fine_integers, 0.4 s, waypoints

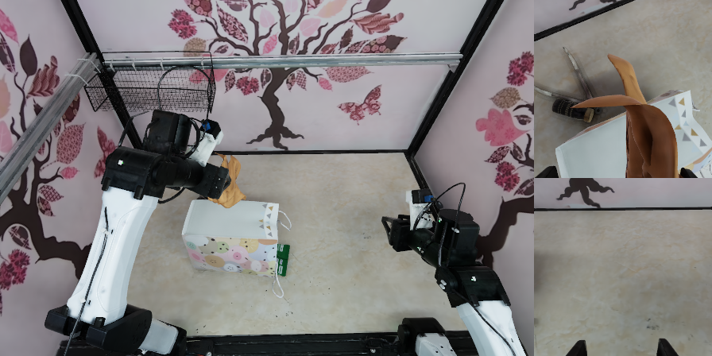R 255 -271 248, 85 21 -49, 16 -98 -13, 46. L 305 182 381, 57 -32 -76, -48 -87 1, 76. Camera -129 63 884, 64 -1 -76, -2 -100 0
25485,-27148,24809,-25535,-1082,-14632,4552,30528,18250,38087,27002,-6931,9974,7553

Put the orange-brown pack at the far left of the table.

24933,-22534,21632,-23267,1258,-11839,4084,35007,28811,36035,29316,-1606,10253,7290
